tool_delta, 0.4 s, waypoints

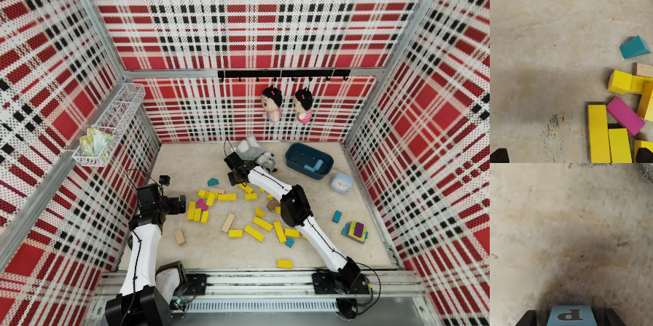R -47 869 600, -18 87 46, 93 0 37, 45. L -302 740 402, 0 72 70, 100 -1 0, 89. Camera 888, 0 78 63, 100 1 0

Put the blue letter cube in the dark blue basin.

R500501498500500500499 L500500500500500500501
